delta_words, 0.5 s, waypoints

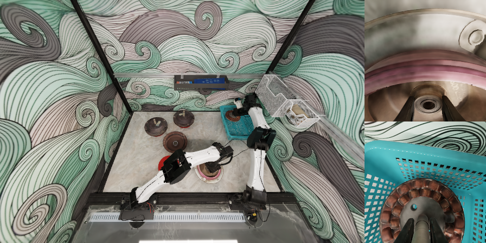R 458 685 678, -10 81 58, 99 0 17, 19. L 180 767 243, -5 100 -2, 46 1 -89, 37. Camera 795, 0 76 65, 100 0 0

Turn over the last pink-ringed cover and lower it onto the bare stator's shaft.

R right 0 tipaway 0 close 19 L right 4 up 22 away 2 tipaway 1 tipright 2 close 37
